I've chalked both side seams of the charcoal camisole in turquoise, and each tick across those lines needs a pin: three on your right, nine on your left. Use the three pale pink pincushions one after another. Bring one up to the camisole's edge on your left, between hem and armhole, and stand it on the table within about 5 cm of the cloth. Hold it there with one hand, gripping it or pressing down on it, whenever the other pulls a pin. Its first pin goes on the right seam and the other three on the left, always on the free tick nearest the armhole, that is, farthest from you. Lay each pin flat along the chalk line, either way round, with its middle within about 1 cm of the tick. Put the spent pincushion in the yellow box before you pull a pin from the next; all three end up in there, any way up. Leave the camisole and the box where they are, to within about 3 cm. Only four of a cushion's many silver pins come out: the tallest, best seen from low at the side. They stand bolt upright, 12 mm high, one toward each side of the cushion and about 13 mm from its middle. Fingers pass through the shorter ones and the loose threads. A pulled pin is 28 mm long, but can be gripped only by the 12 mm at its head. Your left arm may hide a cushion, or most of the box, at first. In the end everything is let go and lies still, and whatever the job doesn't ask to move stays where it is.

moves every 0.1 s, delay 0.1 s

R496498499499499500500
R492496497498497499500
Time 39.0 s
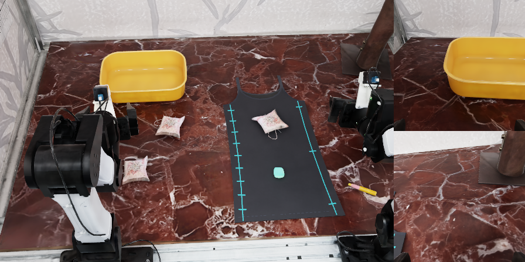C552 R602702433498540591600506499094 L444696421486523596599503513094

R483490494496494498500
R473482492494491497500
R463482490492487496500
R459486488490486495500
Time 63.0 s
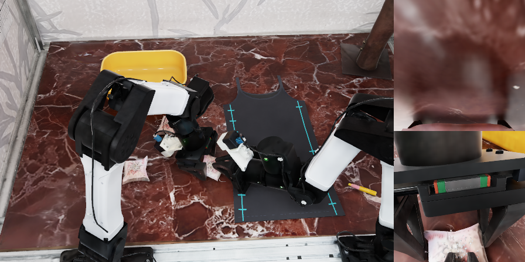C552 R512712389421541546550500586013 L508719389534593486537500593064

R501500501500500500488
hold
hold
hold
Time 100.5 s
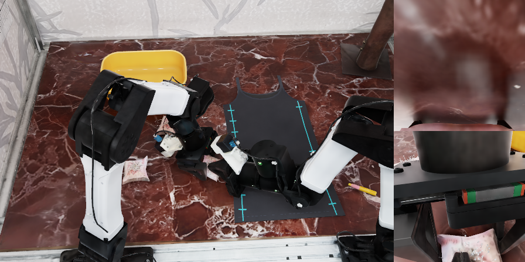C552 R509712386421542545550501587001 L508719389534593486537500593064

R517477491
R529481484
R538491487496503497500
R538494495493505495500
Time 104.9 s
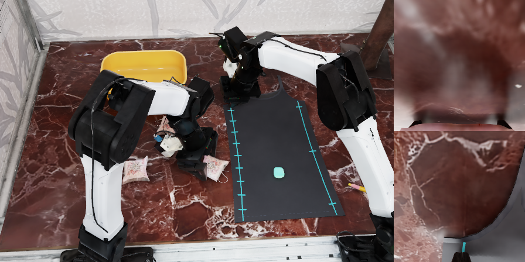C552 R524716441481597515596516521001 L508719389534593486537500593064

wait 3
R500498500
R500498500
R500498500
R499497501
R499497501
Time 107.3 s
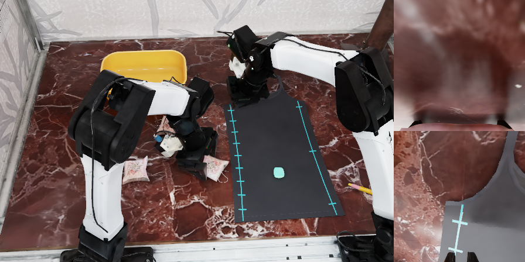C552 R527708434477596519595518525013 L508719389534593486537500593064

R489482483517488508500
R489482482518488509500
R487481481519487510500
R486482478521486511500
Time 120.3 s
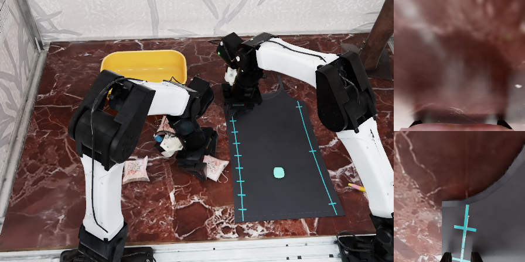C552 R525716431483599502597516517019 L508719389534593486537500593063

R498497502
R499489501
R501481500
R502477496503499502500
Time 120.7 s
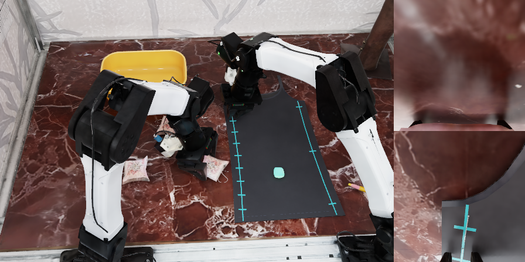C552 R525716431484599501597516517019 L508719389534593486537500593063

R503475492505497503500
R503472488509495505500
R502468489513494507500
R498466491516492509500
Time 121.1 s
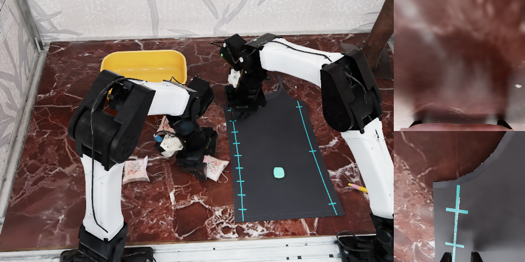C552 R527715428485599500597515517019 L508719389534593486537500593063

R494467493518490510500
R492471491519489510500
R492474489520488510500
R492475487521488511500
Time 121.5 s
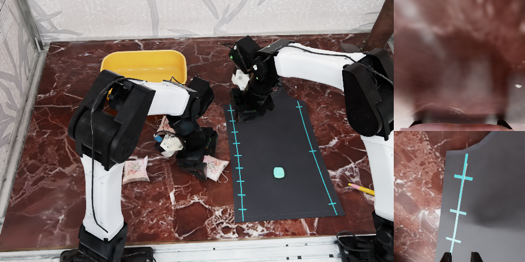C552 R529709421477597509595520525019 L508719389534593486537500593063

R490474487522487511500
R489475486524487512500
R487476485526486513500
R487478481527486514500
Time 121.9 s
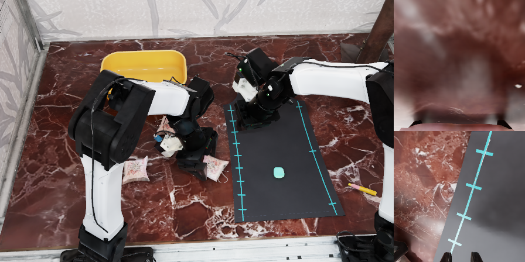C552 R530707413469593519589522539019 L508719389534593486537500593063

R485477480528486515500
R483477481529485516500
R482477481530485516500
R481479482530486517500
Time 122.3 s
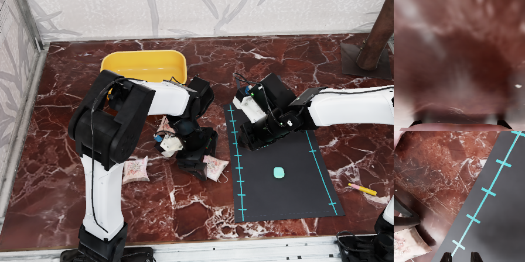C552 R529707401457585529580522555019 L508719389534593486537500593063

R481479482530486517500
R479480483530487518500
R479480484531487519500
R481477493525491516500
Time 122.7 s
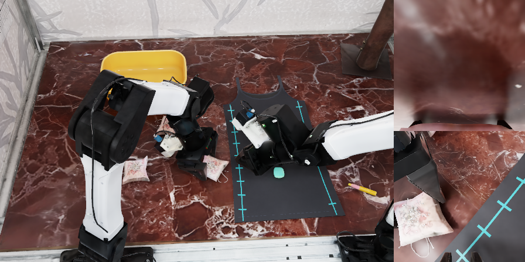C552 R527710390444574537569517571019 L508719389534593486537500593063

R481476496524492516500
R481475498522493516500
R484484492521493515500
R489488494516495511500
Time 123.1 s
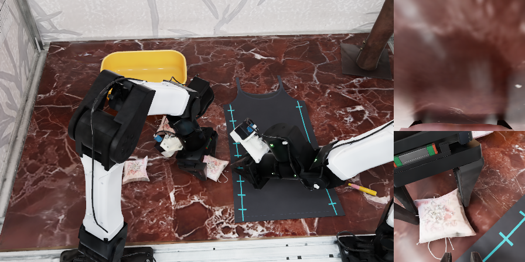C552 R523710386433561542560511579019 L508719389534593486537500593063

R489486497515496511500
R489481499515496511500
R491484497514496510500
R493487495513496509500
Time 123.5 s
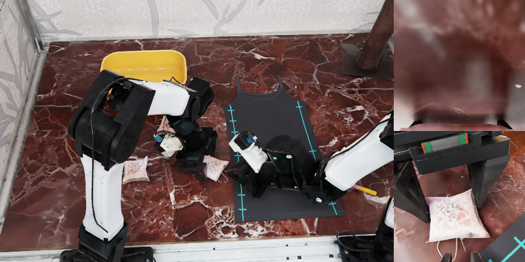C552 R521712384428554543555507583019 L508719389534593486537500593063

R493487496512497509500
R494486496511497509500
R494485496511497509500
R495484498509498508500
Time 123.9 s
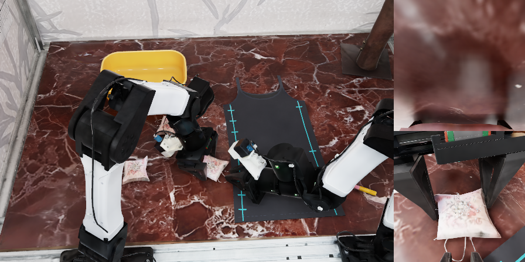C552 R520713382425550543552504586019 L508719389534593486537500593063

R496484499508499507500
R498484500507500506500
R499486500506500505500
R500488499505500504500
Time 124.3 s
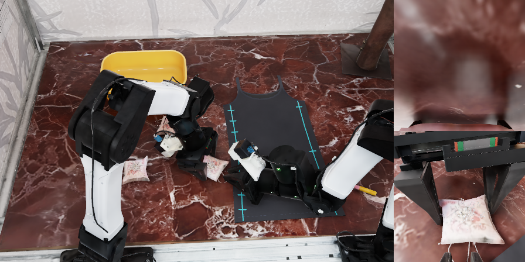C552 R519712381423546544550503586019 L508719389534593486537500593063

R500489499505500504500
R500490500504500503500
R499490501503500503500
R499492502502501503500
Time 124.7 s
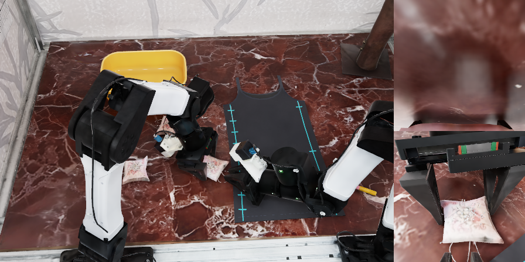C552 R519711381422544545550501587019 L508719389534593486537500593063

R499494501
R499495500
R499497500
hold
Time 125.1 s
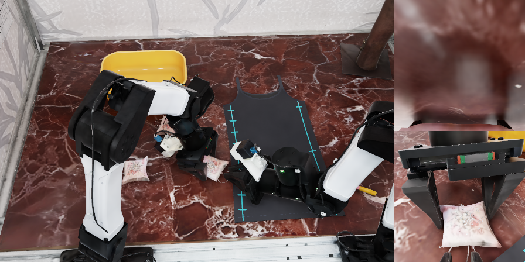C552 R519710381421541546551500586019 L508719389534593486537500593063

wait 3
R497501502
R493501505501500501500
R485501511501500502500
R479501516502500504500
R482502515502500503500
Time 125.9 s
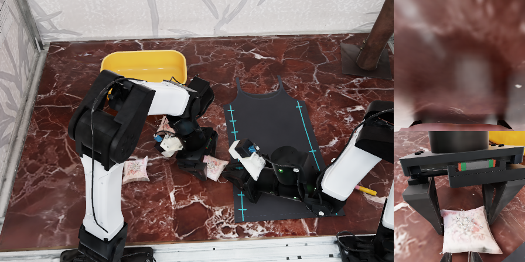C552 R517709382421540546551500586019 L508719389534593486537500593063

R484502513502499503500
R485501513502499503500
R486501512502499503500
R487503510
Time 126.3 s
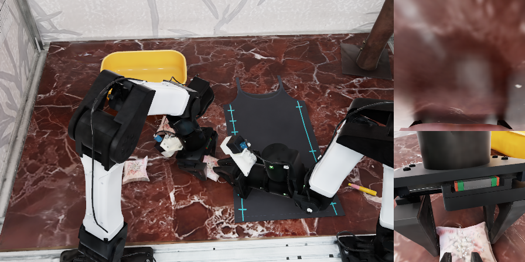C552 R512710386420536548551500586019 L508719389534593486537500593063

R489504508
R489505508
R491505506
R492507506
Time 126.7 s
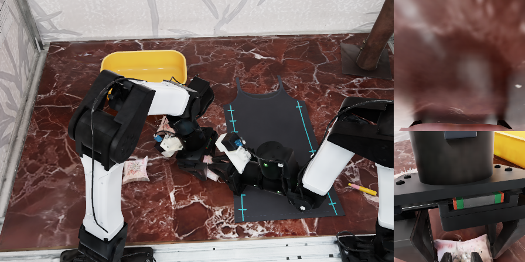C552 R509709388419535548551500586019 L508719389534593486537500593063

R492508506
R491508507
R493507506
R495507504
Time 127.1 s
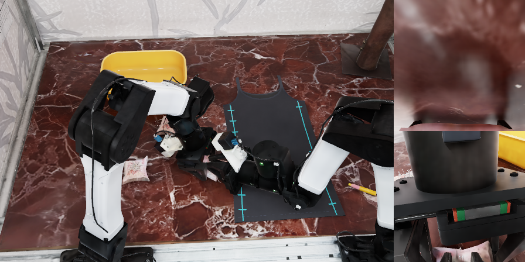C552 R507710389419534548551500586019 L508719389534593486537500593063

R497507503
R498507503
R498507503
R498507503
R499506502
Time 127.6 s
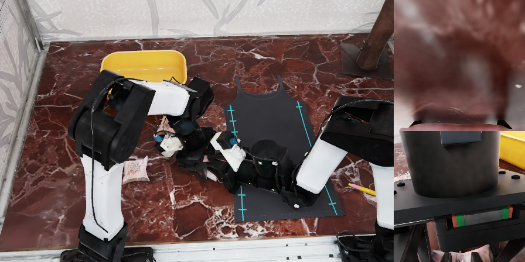C552 R507710389419534548551500586019 L508719389534593486537500593063

R499504501
hold
hold
hold
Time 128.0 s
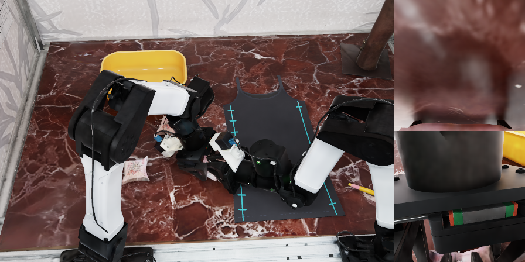C552 R506712390419535547550500587019 L508719389534593486537500593063

hold
hold
R500500500500501500481
R500500500500501500481
R500500500500500500495
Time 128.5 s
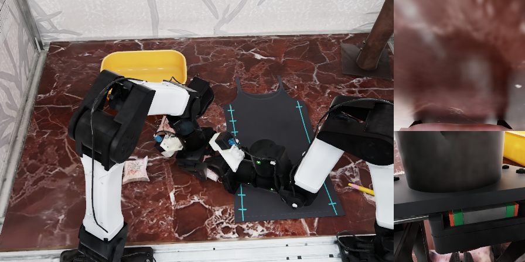C552 R506712390419535547550500587003 L508719389534593486537500593063

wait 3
R501496500
R501492500
R502485499
R503478498
R516477491
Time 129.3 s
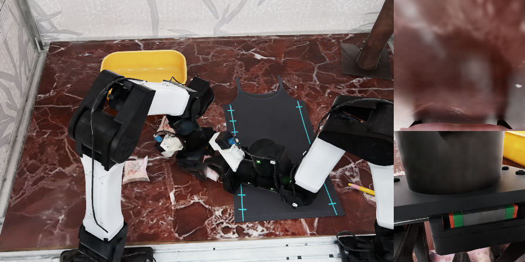C552 R506710390419535547550500587000 L508719389534593486537501593063

R528481484
R537492484496503497500
R535496489493505495500
R528498501488508493500
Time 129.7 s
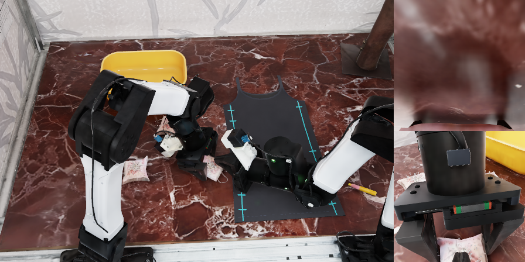C552 R512704386419534547550500587000 L508719389534593486537500593063

R524502510483511491500
R521510517479514488500
R517512519476514487500
R515514519475514486500
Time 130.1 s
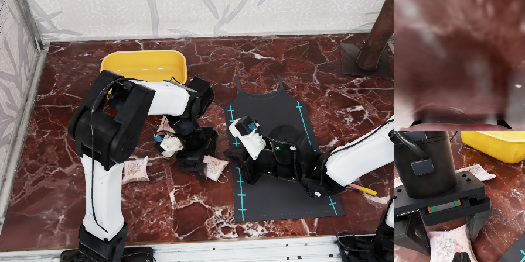C552 R518701389424543549557507582000 L508719389534593486537500593063

R516514518475515486500
R516514516475514486500
R516515514475514486500
R517519513474514485500
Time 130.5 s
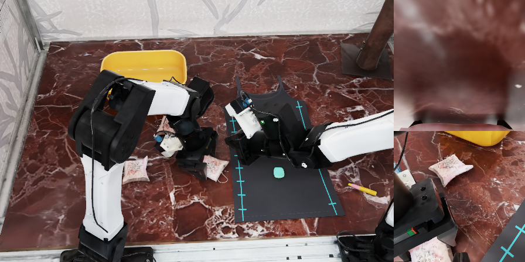C552 R519700399438561549571517569000 L508719389534593486537500593063

R518521511473514485500
R518520510473514485500
R518517510473514486500
R517516509473514486500
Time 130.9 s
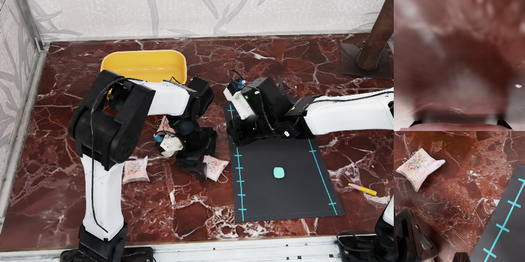C552 R521702408452576543582521554000 L508719389534593486537500593063

R518515508473514486500
R518514506473513486500
R519513504473513486500
R519513502473513487500
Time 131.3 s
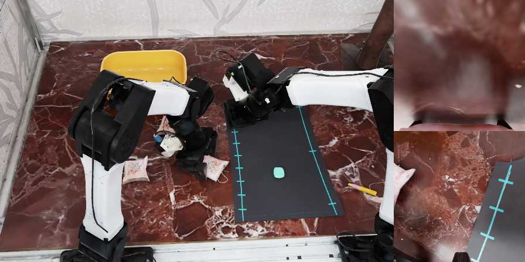C552 R521703417465588532590522538000 L508719389534593486537500593063

R519513500474513487500
R519515497476512488500
R517516496478510488500
R515519491482507491500
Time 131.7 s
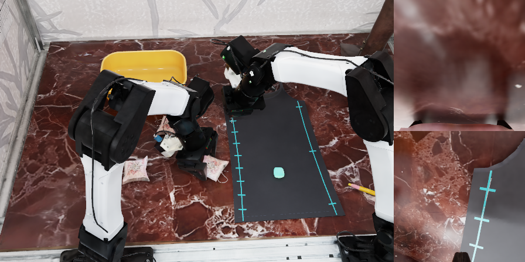C552 R523706424475595519595520522000 L508719389534593486537500593063

R512519489487505493500
R511518486490503495500
R508514489492502496500
R507512491494502497500
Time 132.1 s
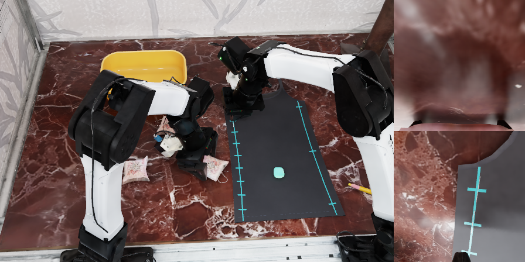C552 R524710424480597512597518517000 L508719389534593486537500593063

R507512491494502497500
R506512492495501497500
R506513492495501497500
R507514491495501497500
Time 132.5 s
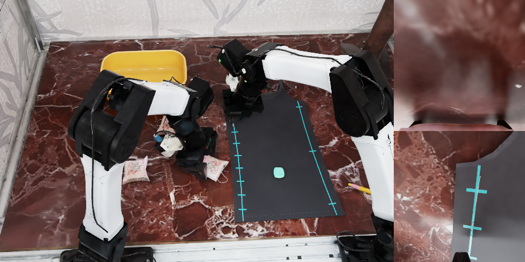C552 R524712424481598510597518516000 L508719389534593486537500593063

R507512491495501497500
R508509491495501497500
R508509490495501497500
R508509490495501497500
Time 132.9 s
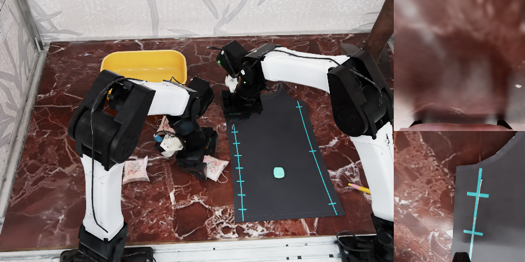C552 R524714424480598511597518516000 L508719389534593486537500593063

R508509489495501497500
R509509489495501497500
R508507490495501497500
R505504493497501498500
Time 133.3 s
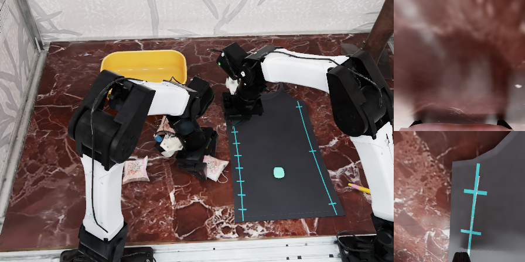C552 R524715423481598509597517516000 L508719389534593486537500593063

R504502496
R503501497
R502500498
hold
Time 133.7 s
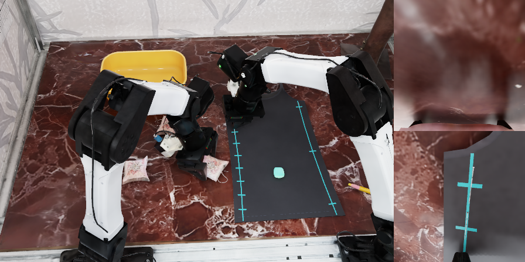C552 R525716422483598507598516515000 L508719389534593486537500593063

hold
hold
hold
R500499501500500500514 L498492500
R500499501500500500512 L495484500
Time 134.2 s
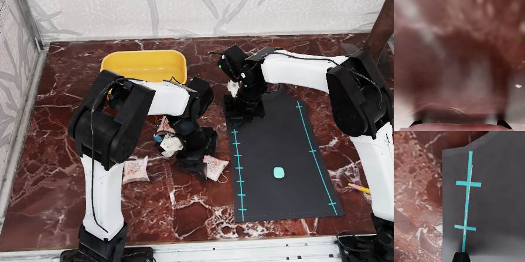C552 R526716422483598507598516515002 L508719389534593486537501593063

R500495500500500500509 L489471504502503501490
R500490500 L486459510505505502490
R499489500 L487459513506507502490
R499479500 L484462517508512504490
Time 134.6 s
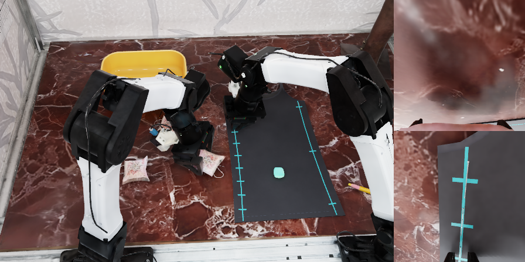C552 R526716421484599505598515514013 L505712391533594487538500593063

R499470500 L479467519509517508490
R498466501503500503500 L475468524511521510490
R498465502503500503500 L473470526512523511490
R497468503504500504500 L479483516507518509490
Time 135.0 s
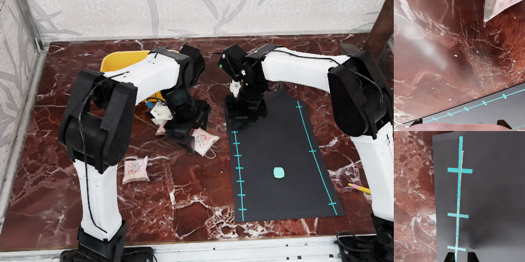C552 R528714420486599503598513514013 L500700400527596494550491586063

R495472504504500504500 L478486515506518510490
R496477504504500504500 L478485518507519511490
R496479505504500503500 L483486517507516509490
R495479505504500504500 L481483521509517509490
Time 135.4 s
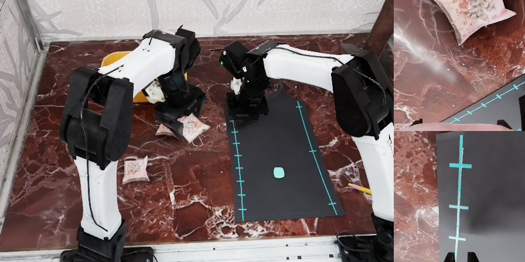C552 R528712419486599503598514514013 L495695405519598497563490577063

R495479505504500504500 L478482523509519510490
R495481505504500504500 L482485520507515508490
R496486504503500502500 L480485525509516509490
R498494502 L478486526509518510490
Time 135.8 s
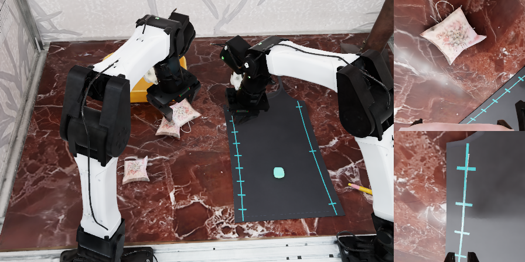C552 R527707421483598506598516514013 L489689412512599505575488565063

L481488524508516508490
R501505499 L477488529509516508490
R501505499 L475489532509517509490
R501504499 L477490532509516509490
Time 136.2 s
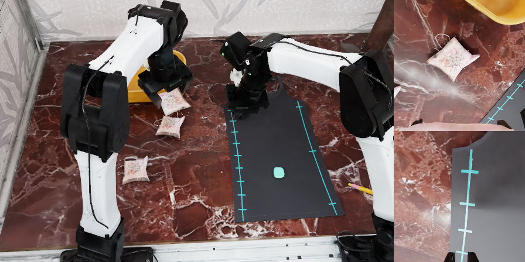C552 R526705421482598507598517515013 L482685419506599512584488553063

R501504499 L476492535509516509490
R501504500 L475494536509517508490
R500504500 L472494541510517508490
R500504499 L470497543510516508490
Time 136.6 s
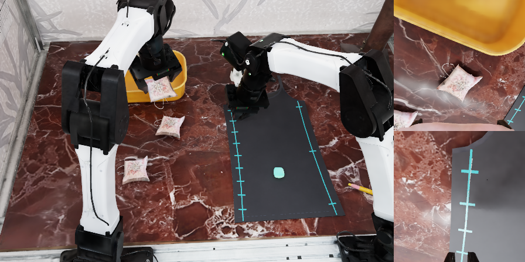C552 R526705421482598507598517514013 L474683428502598518591491541063

R500504499 L471499545511516508490
R501504500 L472500547511516507490
R501504500 L481499537509512506490
R500504499 L481498538510512506490
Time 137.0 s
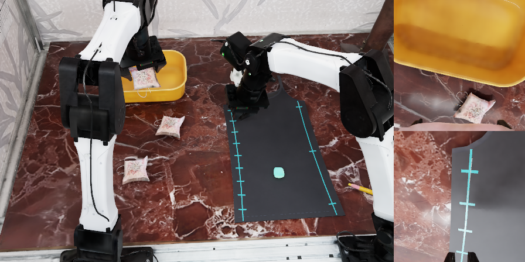C552 R526705421482598507598517514013 L465684439499597523596495529063

R500504499 L480498539510512506490
R500503499 L476498543511513506490
R500503500 L478498538510510505490
R500503500 L482498534509509504490
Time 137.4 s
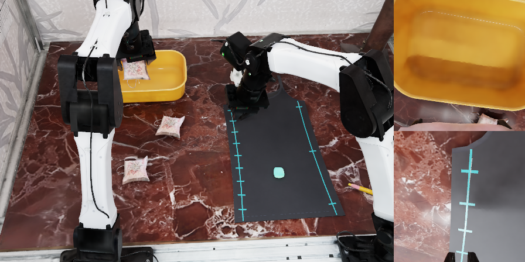C552 R526705421482598507598517514013 L458685448497596529598497520063

R500503500 L487496531508509504490
L489496530509508503490
L490497527508507503490
L491498523507506502490
